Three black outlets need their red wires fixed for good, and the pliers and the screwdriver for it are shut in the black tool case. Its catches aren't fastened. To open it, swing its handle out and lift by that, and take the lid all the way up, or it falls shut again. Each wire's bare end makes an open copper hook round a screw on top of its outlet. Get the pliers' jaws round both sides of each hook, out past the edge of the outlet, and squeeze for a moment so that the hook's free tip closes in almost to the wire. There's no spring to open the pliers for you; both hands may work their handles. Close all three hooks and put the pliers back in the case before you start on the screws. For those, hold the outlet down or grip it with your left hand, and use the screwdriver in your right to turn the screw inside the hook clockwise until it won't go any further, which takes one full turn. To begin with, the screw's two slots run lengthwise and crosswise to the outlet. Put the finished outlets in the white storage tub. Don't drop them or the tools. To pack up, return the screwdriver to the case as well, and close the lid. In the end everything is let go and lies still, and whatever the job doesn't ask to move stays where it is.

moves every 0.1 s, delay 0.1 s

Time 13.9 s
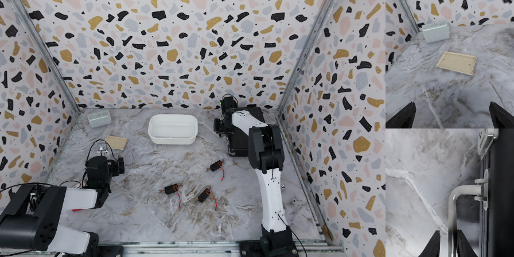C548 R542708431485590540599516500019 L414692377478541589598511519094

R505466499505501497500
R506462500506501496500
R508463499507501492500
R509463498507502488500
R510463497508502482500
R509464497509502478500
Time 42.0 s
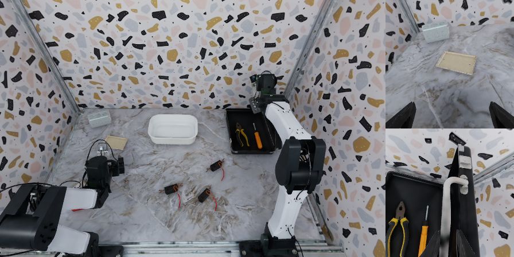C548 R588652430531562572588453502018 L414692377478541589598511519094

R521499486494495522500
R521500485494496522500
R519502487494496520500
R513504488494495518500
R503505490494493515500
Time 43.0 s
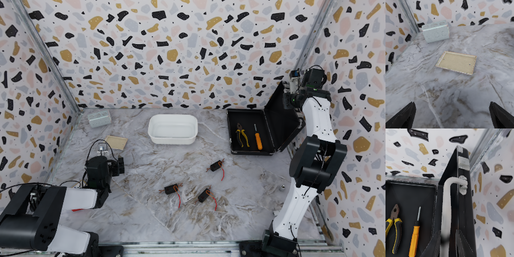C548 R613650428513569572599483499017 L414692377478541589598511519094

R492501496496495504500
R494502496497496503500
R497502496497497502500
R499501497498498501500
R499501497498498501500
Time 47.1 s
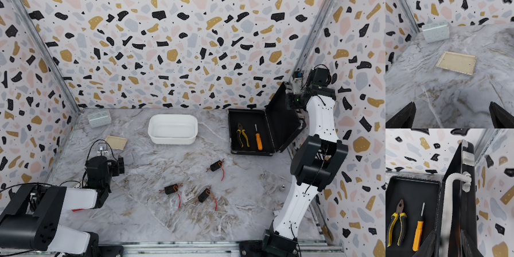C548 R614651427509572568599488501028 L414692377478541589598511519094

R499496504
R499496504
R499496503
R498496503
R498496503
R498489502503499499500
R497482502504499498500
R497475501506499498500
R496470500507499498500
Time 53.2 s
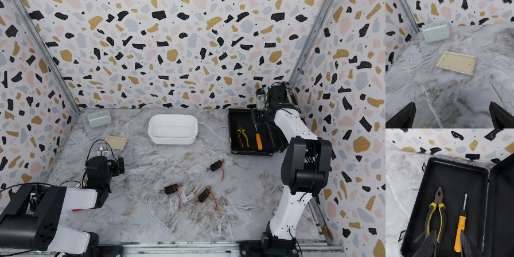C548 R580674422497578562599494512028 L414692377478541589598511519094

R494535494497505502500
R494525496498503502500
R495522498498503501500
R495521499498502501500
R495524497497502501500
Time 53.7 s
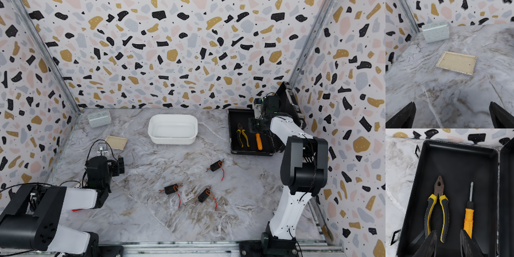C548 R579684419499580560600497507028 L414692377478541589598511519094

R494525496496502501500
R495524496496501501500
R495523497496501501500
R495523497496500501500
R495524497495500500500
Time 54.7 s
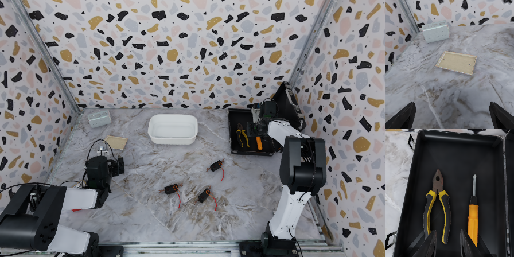C548 R579689417500581559600498503028 L414692377478541589598511519094

R495520497495499500500
R495520497495499500500
R495520497495499500500
R496518497495499500500
R498511497497500500500
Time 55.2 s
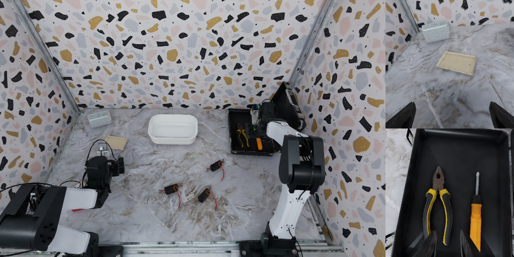C548 R578694417499583556600498504028 L414692377478541589598511519094

R500504498
hold
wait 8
R500507502
R501516503
R501523506
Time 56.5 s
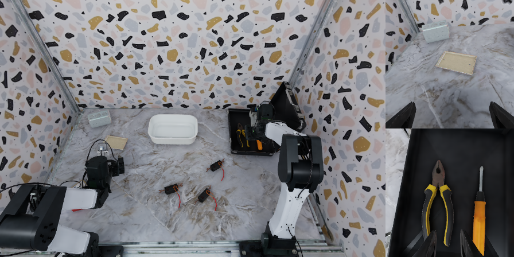C548 R578696417500583555600498503028 L414692377478541589598511519094

R502527507
R502521507
R501516507
R501512508
R501513508
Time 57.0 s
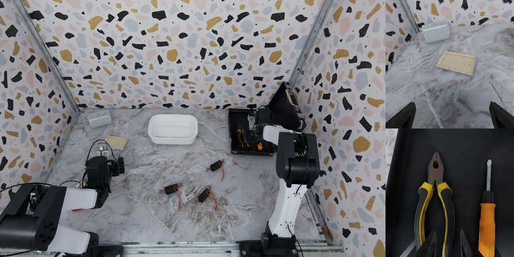C548 R578703418499584555600498504028 L414692377478541589598511519094

R501512505
R501512505
R501511505
R501513505
R501513505
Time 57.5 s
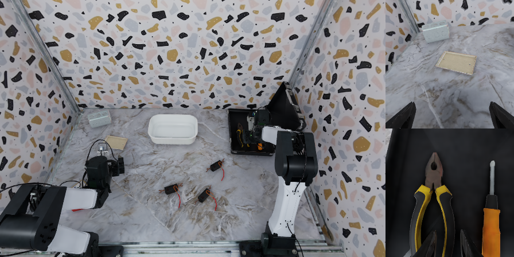C548 R578706420499583555600498504028 L414692377478541589598511519094

R501511505
R501508504
R501505504
R501503504
R501503503
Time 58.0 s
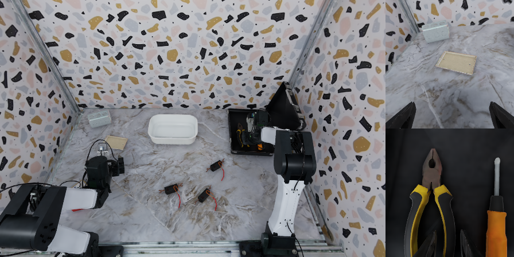C548 R578708420499584555600498504028 L414692377478541589598511519094

R501504503
R501504503
R501503503
R501501502
R501498503
R501497503
R501498502
R501498502
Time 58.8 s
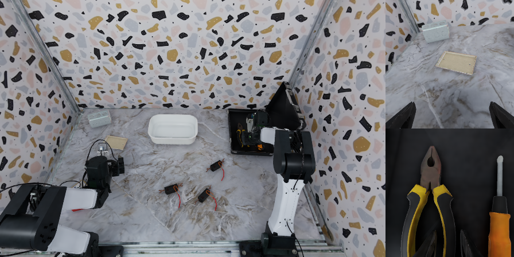C548 R578709421499584555600498504028 L414692377478541589598511519094

hold
hold
hold
hold
hold
R500500499500500500472
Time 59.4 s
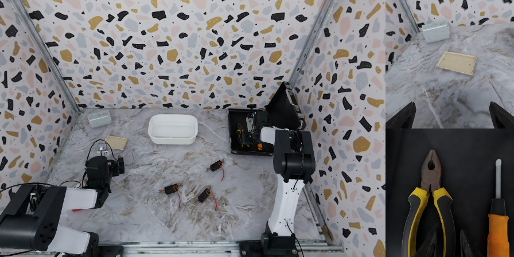C548 R578709421499583555600498504028 L414692377478541589598511519094

R500500499500500500472
R500501499500501500487
R500501499500500500487
R500500499500500500487
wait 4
R500491499 L508490493501506505460
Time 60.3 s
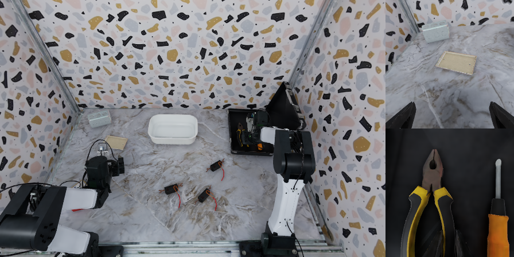C548 R578709421499583555600498504014 L414692377478541589598511519094

R500481499 L517480486503512510460
R500468499 L524473479504517514471
R499455498 L529474477503519517491
R495446496500500501490 L532483478501520519495
R492438497 L535491479499520520500
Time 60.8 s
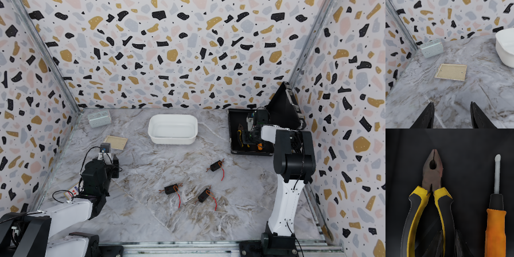C548 R578707418500587550600498503014 L421679371489529595597523505046

R486435496504498501490 L539498481498520521500
R481438492503497502490 L541499483499520521500
R475447485501495502490 L542501485499519521500
R472453480500495503490 L541501487500517521500
R478462484500496502490 L527503491500511516500
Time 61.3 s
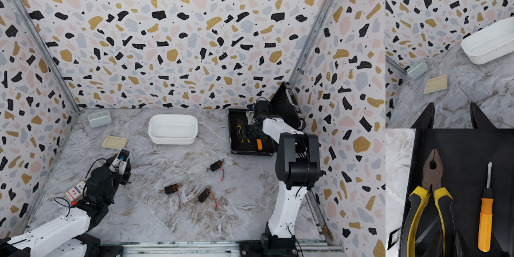C548 R573693414498588547600499506014 L440675366511526596587544478046

R475466482500496503490 L526500493502511515500
R471468478499496503490 L529496494503512516500
R475469482501497503490 L525496495503510513500
R472468479500496504490 L530492496504511513500
R471471475499496504490 L532487497506512513500
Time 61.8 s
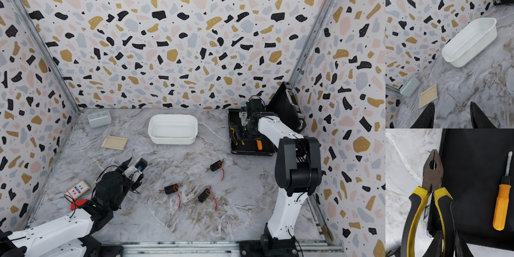C548 R563688407495591542599500511014 L451677362522528593573559465046

R476476477499497504490 L528486499506510511500
R472477473498496504490 L531485497506511511500
R470478470497496504490 L534484497507512512500
R475479475498496504490 L530485498506510510500
R472478472497496505490 L531486497506511511500
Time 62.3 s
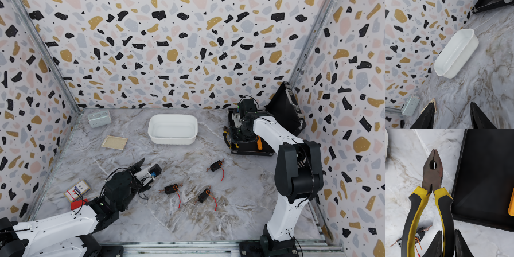C548 R553685398492593536599503515014 L465674360535528589556570456046

R471478470496496505490 L533487497506512512500
R475479473497496505490 L530488497505511510500
R471478471497495505490 L532489496505512512500
R470477469496496505490 L536491494505514514500
R475479473497497505490 L531493495504512512500
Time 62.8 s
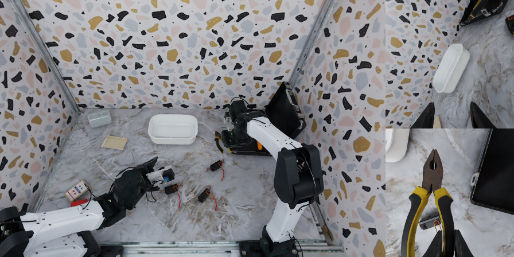C548 R544683390489595529598506520014 L477670358544528585539579454046

R472478471497496505490 L533493494504513513500
R471476470497496506490 L536494493504515514500
R475476475498497505490 L533494493503513512500
R473476473497496506490 L533495493503514512500
R475475475497497506490 L531496493503513512500
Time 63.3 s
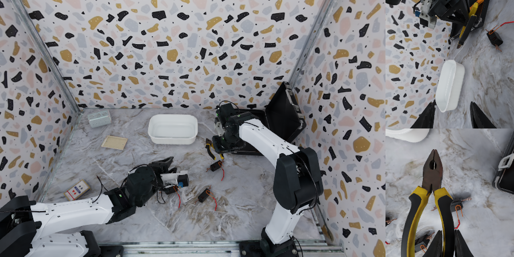C548 R534682380486597521597508524014 L489668356552531579520586453046

R475474476498497506490 L532496493502513512500
R480474482500498506490 L523498494502510509500
R483475485500498506490 L519499494501509508500
R486475487500498506490 L517500495501508507500
R485475487500498506490 L519498495501508506500
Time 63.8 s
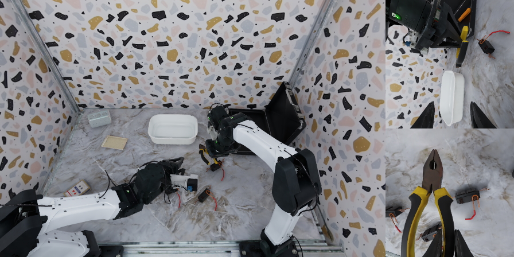C548 R528681374485598516596511526014 L497667354557535574505588454046

R485477487500498506490 L518497495501508505500
R486478487500498505490 L515498495501507505500
R488478488501498505490 L514498496501506505500
R488478489501498505490 L514498496500506504500
R489478489501498505490 L514498496500506504500
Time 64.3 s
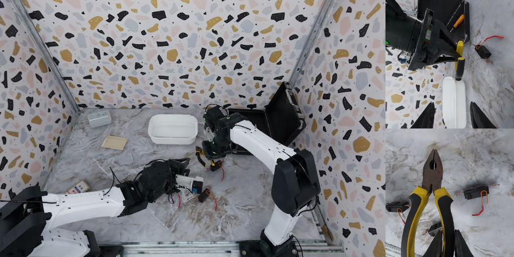C548 R524680371484598513596512527014 L502666354560537571497589455046

R490478491501498506490 L512499496500505503500
R492478493502498506490 L509499496500504503500
R493479494502499505490 L507500497500504502500
R494479495502499505490 L506499498500503501500
R494479495502498505490 L505498498
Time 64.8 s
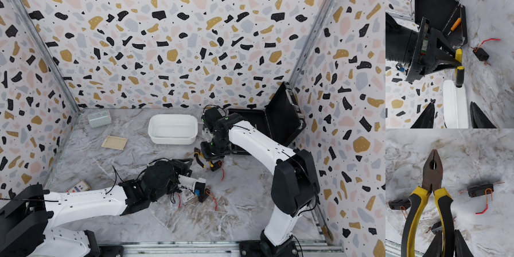C548 R523680370483598512595513527014 L504666353561539569494589455046

R494479496503498505490 L505498499
R494479496503498505490 L504498499
R495481496503498504490 L503499499
R497487497502499503490 L502500499
R499496498
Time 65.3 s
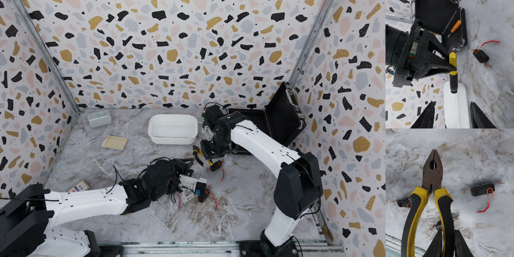C548 R521674369479597515594516528014 L505666353562539568493589455046

R500502499
R500504500
R500504500
R500503500
R500503500
R500503501
R500503500
R500503501
R500503501
R500503501
R500503501 L504503505
R500503501 L509505510
R500503500 L512507514
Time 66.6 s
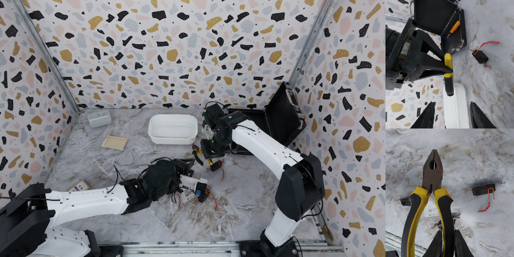C548 R521674369479597515594517529014 L506667353562540567491589455046

R500503501 L512503514
R500502500 L510499512502500497500
L506494510502500497500
L504494510502499497500
L504495511502499497500
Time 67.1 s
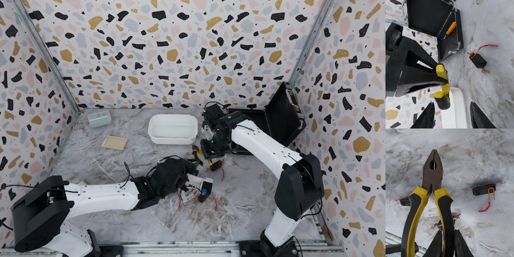C548 R521674369479597514594517529014 L511670356562542566490588454046

L504498512502499498500
L504500512
L504499512
L503496509501499497500
L501495507501499497500
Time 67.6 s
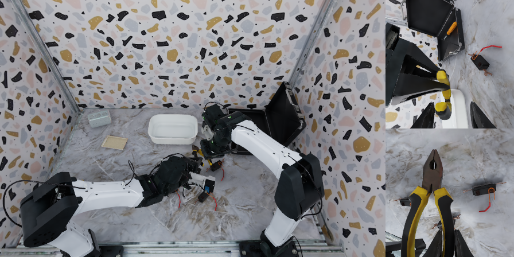C548 R521674369479597514594517528014 L513671358562542566490588454046

L499495506501499497500
L499495506501499497500
L499496506501499497500
L499497505
L499498503
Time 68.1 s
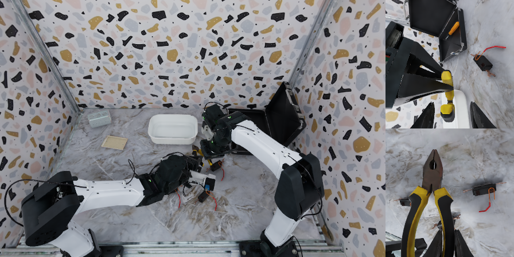C548 R521674369479597514594517528014 L513670359563540567492589455046

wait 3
L499502499
L499502499
hold
L499502499
L499502499
hold
hold
L499502499500500501460
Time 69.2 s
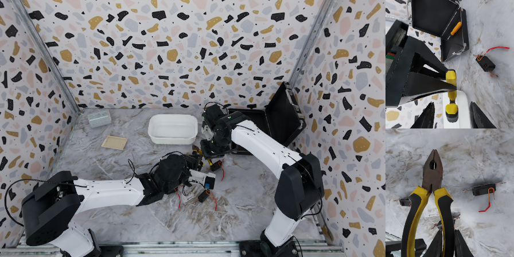C548 R521674369479597514594516528014 L513669360563539567493589455046

L499502499500500501460
L499502500500500501477
L499502499500500501488
L499502499500500501488
L499502499500500501488
L499502499
L499502499
L499502499
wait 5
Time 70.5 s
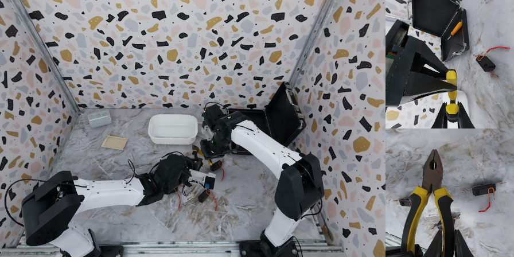C548 R521675369479597514594516528014 L513669360563538567493589455014

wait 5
R497501489498494498490 L494502486498498497490
R495502477496488495490 L489503473496496492490
R493503467493483493490 L484504463494494488490
R494503463492482492490 L484504459493494486490
R495503463491481491490 L485504459493493485490
R495503464491481491490 L485503459493493485490
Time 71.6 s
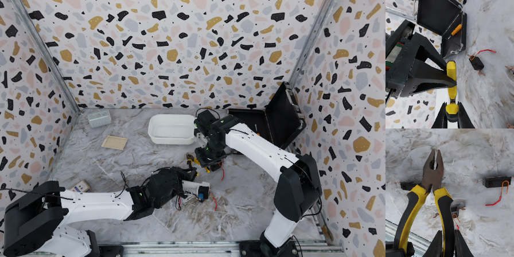C548 R517676358484599504588512546014 L506671347564533570508587451014

R494503466491482491490 L485505461494493485490
R494504470492483492490 L485505464495493486490
R497503480494488494490 L490504476496495490490
R499504484494489495490 L492504481497496491490
R498504486494489495490 L493504483497497492490
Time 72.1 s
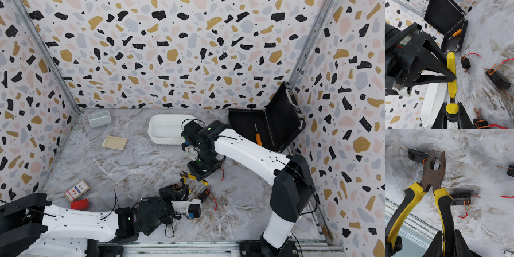C548 R512678347491599494579511561014 L500673334563528572524582448014

R498505486494489495490 L493505482497497491490
R499503489495492496490 L495503486498498493490
R501504492496494497490 L497503489499499494490
R502504493496495497490 L498504491499499495490
R502505493496495497490 L498505491499499495490
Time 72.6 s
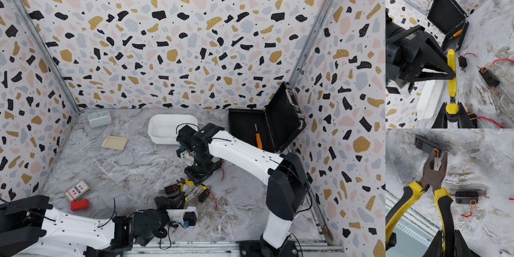C548 R510680343494599490572511568014 L498675328563524574531579447014

R502507494496496497490 L499506491498500495490
R502508494496496497490 L499507492498500495490
R502508493496496497490 L500507492498500496490
R503509493496496497490 L500507492498500496490
R503507495496497497490 L501505494498500497490
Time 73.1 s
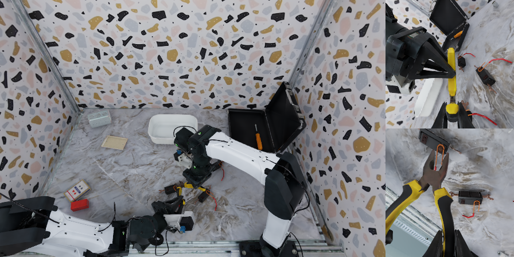C548 R509682342496599488569512571014 L496677326564521574535578448014

R504506497497498497490 L501504496498500498490
R504505498497499497490 L502503498
R504504498497499497490 L503502498
R504504498497499497490 L503502498
R504503498498499497490 L503502498
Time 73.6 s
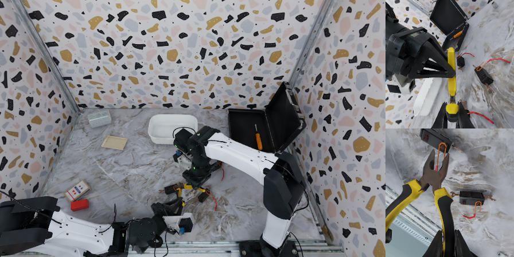C548 R509683341496599486568513572014 L496678325564521574536577447014

R504502498498499498490 L503501498
R504500498 L502499498
R504500498 L502499499
R503500498 L502499499
R503500498
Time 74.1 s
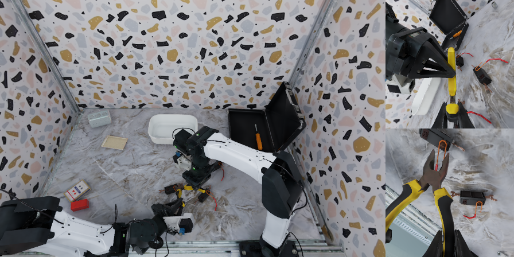C548 R509683341497599485568513572014 L496678325564521574536576447014

R503500498
R502500499
R502500499
R502500499
R502500499
hold
R502500499
R502500499
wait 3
R500503497499500499490 L499502500
R499506496498500499490 L498504499499501500490
R499509496497501500490 L498507498498501500490
R499512496497501500490 L497509497
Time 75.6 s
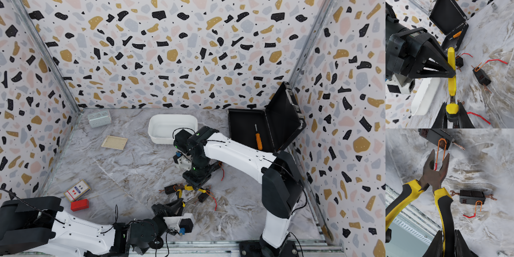C548 R510683341497599485568513572014 L496678325564521574537576446014

R498514496497501500490 L496512497497501501490
R496515496497501500490 L495513498
R496515497 L495513498
R497515497 L495513498
R497515498 L495513499
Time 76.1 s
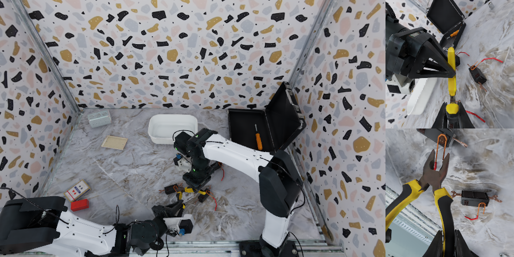C548 R510687340498598482568515572014 L496681324564523573537574444014

R497514498 L495512499
R497511498 L496509499
R497508498 L496506499500499501490
R496505495501505498490 L499504501498496504490
R494504493503508495490 L501503502496493506490
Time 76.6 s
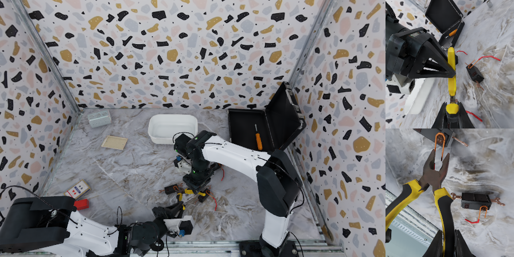C548 R510689340498598482568515571014 L496683324564524573537574444014

R494504494503508496490 L501503502497494506490
R493503493503509495490 L500503502496493507490
R492503492503510495490 L500503502496493506490
R493502494503508496490 L499502501497494506490
R493501494503508496490 L499501502497494506490
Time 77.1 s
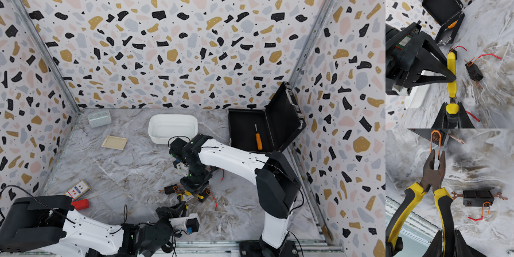C548 R509689338503599486575507566014 L499684324556531577537574443014

R492500495503508496490 L499501503497493506490
R493499496503507497490 L499500503498494505490
R493499497502505498490 L498500503499495504490
R494499498502503499490 L497500502500496503490
R495499499 L497500502500497502490
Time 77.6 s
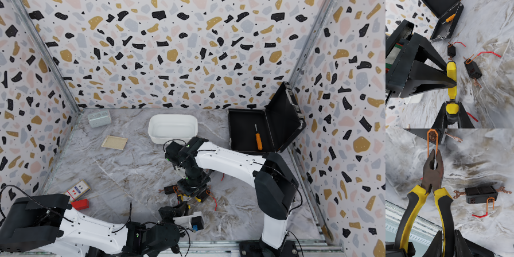C548 R508689336506599488579503561014 L500684325551537578536573442014

R496499500 L496499502501497501490
R496499500 L496499503
R496499500 L496499503
R496499501 L497499503
R497499501 L497499502
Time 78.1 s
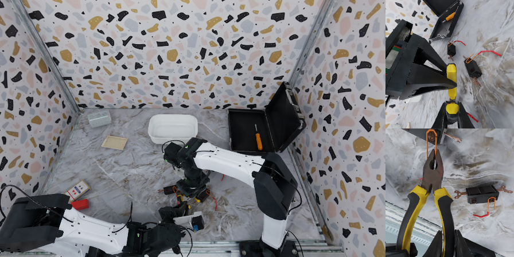C548 R507689336506599489580502560014 L500684325550537578536573442014

L498499502
L498500502
L499500501
hold
R499500499500502500490 L500500501500499501490
R499499499501503499490 L501500502499498502490
R498499498501504498490 L502500503499497503490
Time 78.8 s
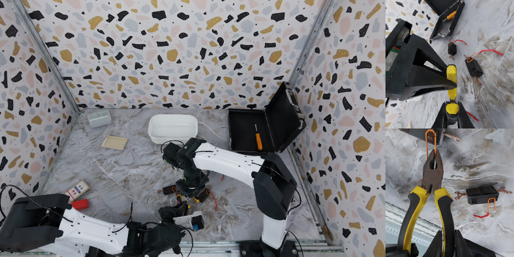C548 R507689336506599489580501560014 L499684325549537579536574443014

R498499498501504497490 L503500502499496503490
R497500498501505498490 L503500502499498503490
R497501498501505499490 L502501501
R497501498501505499490 L502501500
R497501497501505500490 L502501500
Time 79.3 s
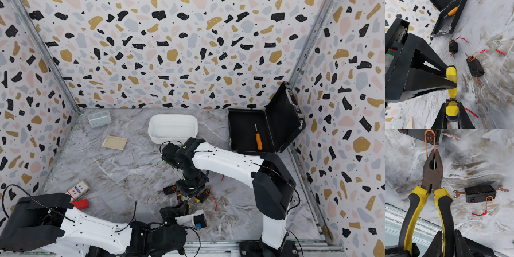C548 R507688336509599490580499560014 L500683325546538580537574444014

R497501497501504500490 L502501500
R497501498500504500490 L502501500
R497501498500503500490 L503500500
R497501498 L503500500
R498501498 L503500500
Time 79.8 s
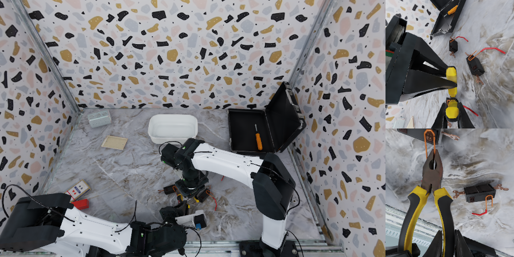C548 R507688336509599491581497558014 L500684325545539581536575444014

R498501499 L503500500
R498501499 L503500500
R498501499 L503499500
R498501499 L503499500
R498501499 L503499500
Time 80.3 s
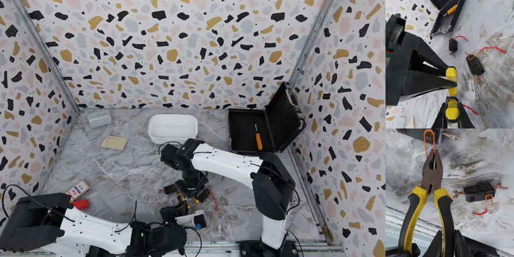C548 R507689336510599492582497557014 L499684325545539581536575444014

R498500499 L504499500
R498500499 L503499500
R497500498500501500490 L505499501499500500490
R496500497500503499490 L506499501498498501490
R495499496501504498490 L507499502498497502490
R494499495501505498490 L507499502497497502490
R493500495501503500490 L506498501
